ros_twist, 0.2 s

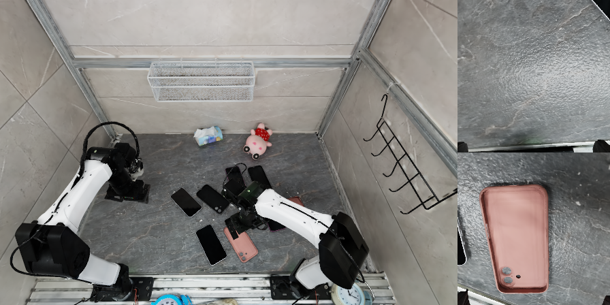R 177 -122 102, 2 2 -100, 45 -89 -1, 91. L 256 285 170, -2 1 -100, -9 -100 -1, 91. Camera -117 -57 888, 64 -1 -77, -1 -100 0

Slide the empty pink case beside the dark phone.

right_twist: {linear: {x: 0.048, y: -0.109, z: 0.159}, angular: {x: 0.00, y: 0.02, z: -0.23}}
right_gripper: {position: 0.091}
left_twist: {linear: {x: 0.000, y: 0.000, z: 0.000}, angular: {x: 0.00, y: 0.00, z: 0.00}}
left_gripper: {position: 0.091}
